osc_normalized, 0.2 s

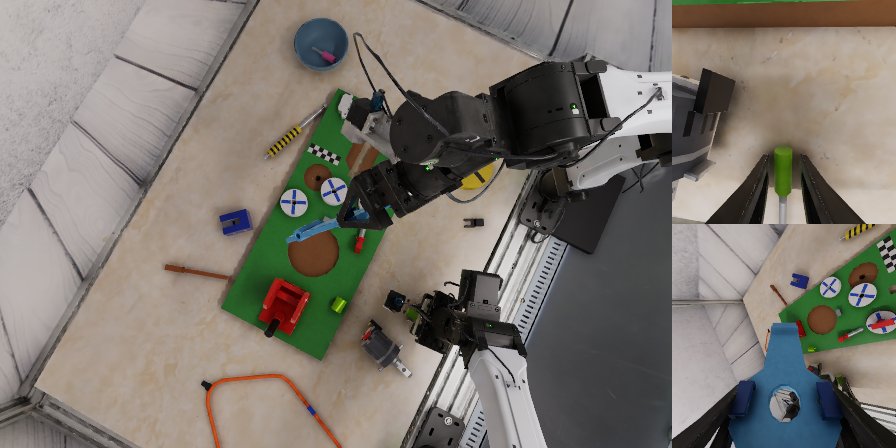R 324 -26 320, 40 53 -74, -38 -64 -67, 82. L 141 64 15, 35 9 -93, 6 -100 -7, 29. Camera 318 72 845, 6 -12 -99, -89 -46 0

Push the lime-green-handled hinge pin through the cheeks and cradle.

[0.000, 0.000, 0.000, 0.000, 0.000, 0.000, 0.13, 0.000, 0.000, 0.000, 0.000, 0.000, 0.000, 1.00]
